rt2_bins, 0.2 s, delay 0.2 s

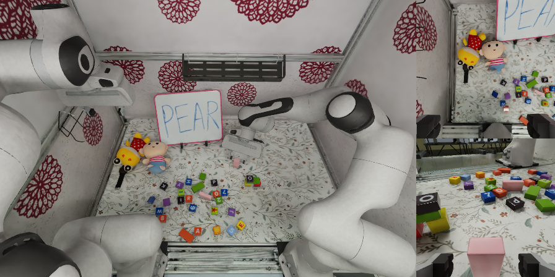R 430 -93 48, -73 31 -61, 39 92 0, 58. L 331 374 466, 0 0 -100, 1 -100 0, 78. Camera -125 62 888, 64 -1 -77, 0 -100 0

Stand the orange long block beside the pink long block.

0 127 129 141 128 128 127 63 128 128 128 128 128 128 0
